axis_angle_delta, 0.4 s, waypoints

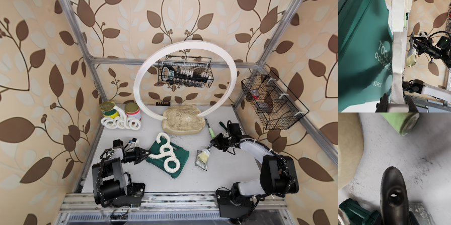R 303 -206 83, 34 45 -82, -55 -62 -56, 25. L 180 202 112, 37 -89 -28, 9 -27 96, 17. Camera -176 90 909, 66 1 -75, 7 -100 4

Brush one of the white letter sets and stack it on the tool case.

right position: -1.0 0.8 -0.8; rotation: 0.66 0.56 0.51 3.8; gripper: 1.5
left position: -0.8 -0.2 -0.1; rotation: -0.51 0.86 -0.02 2.7; gripper: 0.0
